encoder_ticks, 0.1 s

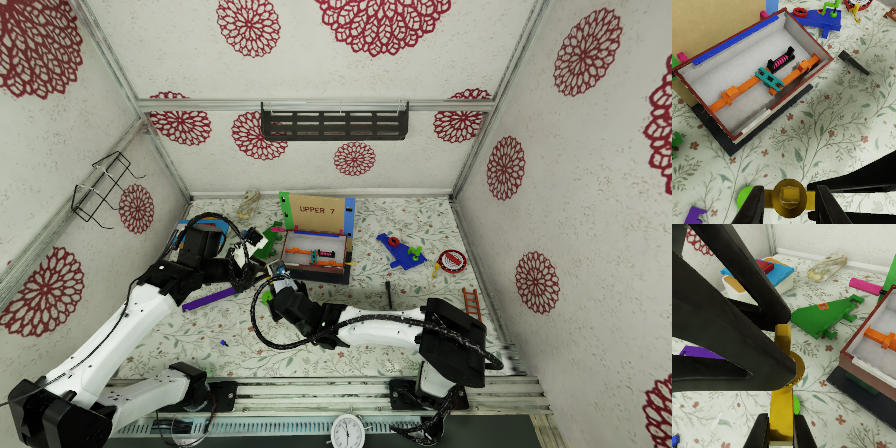R joints 69 92 55 9 27 22, 230 101 186, 71 59 -39, 59 -80 -13, 12. L joints -20 63 57 -41 28 17, 256 126 232, 41 -65 -64, -78 -61 12, 30. Camera -130 -64 879, 64 0 -77, -1 -100 0
2837,3100,2670,2151,2359,2300,12,1820,2769,2695,1584,2372,2239,30

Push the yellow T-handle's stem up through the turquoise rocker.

2837,3100,2670,2151,2360,2300,0,1873,2727,2747,1479,2407,2288,30
